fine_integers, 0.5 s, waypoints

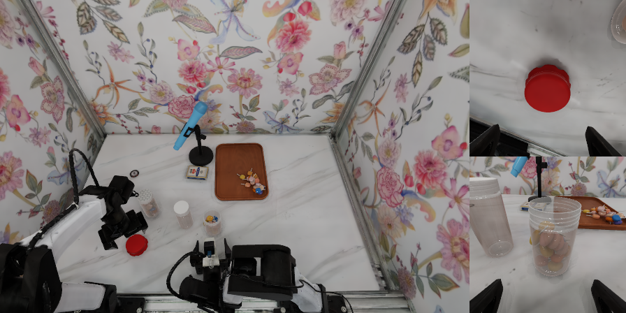R 194 10 47, 98 8 -16, 8 -100 1, 88. L 200 277 88, -3 -1 -100, 57 -82 -1, 88. Camera -131 -63 894, 64 -1 -76, -1 -100 0
19445,1000,4658,-23542,-1033,-20082,8839,20010,27671,8770,29970,9385,-564,8830

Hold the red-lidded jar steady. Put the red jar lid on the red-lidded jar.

19443,980,4636,-23560,-1057,-20088,8845,20464,27810,8957,29890,9648,-125,8840
